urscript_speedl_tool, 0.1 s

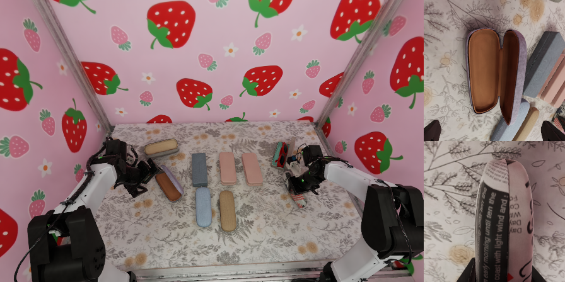R 361 769 399, -6 98 18, 97 2 25, 40. L -213 691 392, 43 84 34, 66 -54 51, 95. Camera 805, 1 76 65, 100 -2 0

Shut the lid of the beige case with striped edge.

speedl(in_tool([0.000, -0.014, -0.007, 0.03, -0.01, -0.04]), a=5) # right
rq_move(180) # right
speedl(in_tool([-0.001, 0.002, 0.004, 0.03, -0.01, 0.02]), a=5) # left
rq_move(1) # left
